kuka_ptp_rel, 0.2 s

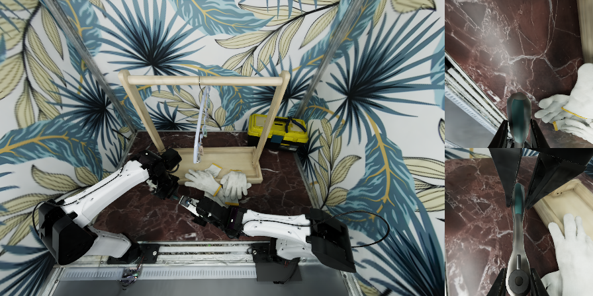R joints 71 78 41 2 10 -6, 160 55 139, 43 70 -57, 90 -40 18, 23. L joints -33 87 76 -80 9 -99, 201 145 150, -13 -12 -98, 91 -42 -7, 23. Camera -40 -60 796, 62 -2 -78, -1 -100 2

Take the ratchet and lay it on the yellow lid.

R: PTP_REL {A1 0.04, A2 0.22, A3 0.73, A4 -0.23, A5 0.13, A6 -0.05}
R: GRIP(0.0)
L: PTP_REL {A1 -0.20, A2 -0.01, A3 0.12, A4 -0.19, A5 0.09, A6 -0.22}
L: GRIP(44.2)
